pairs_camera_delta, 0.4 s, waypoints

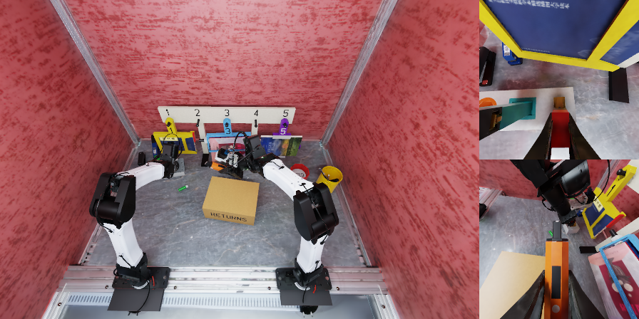R -73 37 843, -84 18 52, 11 -87 47, 28. L -324 28 1013, -14 -2 99, 98 -11 14, 20. Camera 881, 0 -63 -77

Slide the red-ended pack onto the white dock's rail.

R: rotation rx=+0.0 ry=+0.0 rz=-0.1 grip=-28 | L: position x=+12 y=+20 z=-21 rotation rx=-0.3 ry=+8.2 rz=+6.9 grip=-20
